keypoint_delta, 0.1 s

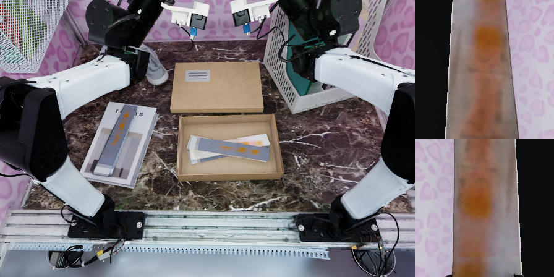R 81 223 519, -63 -61 48, -2 -60 -80, 36. L -59 228 521, 65 -62 45, 1 60 80, 42. Camera 713, -4 87 49, 100 4 0

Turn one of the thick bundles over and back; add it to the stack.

R500521457500551523501543563 L499520454502548520503547570
